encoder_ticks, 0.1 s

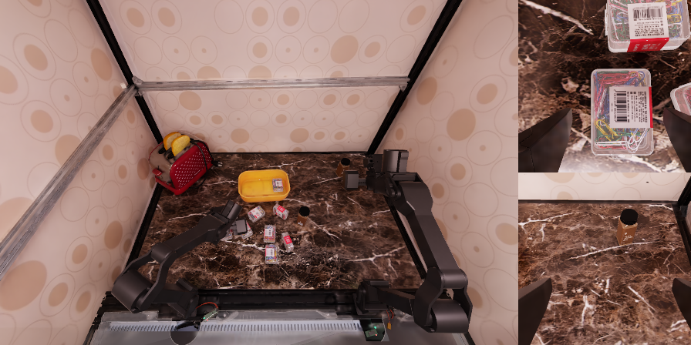R joints -1 70 74 -45 0 -1, 350 -312 284, 76 -2 -65, -1 -100 1, 86. L joints -32 80 41 -31 -17 -39, 264 202 47, 43 9 -90, 19 -98 -1, 63. Camera -124 55 876, 64 0 -77, -1 -100 -1
2038,2843,2894,1532,2054,2038,86,1688,2956,2509,1695,1849,1601,63

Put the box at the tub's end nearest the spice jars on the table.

2038,2843,2894,1532,2054,2038,86,1689,2942,2519,1675,1851,1602,63
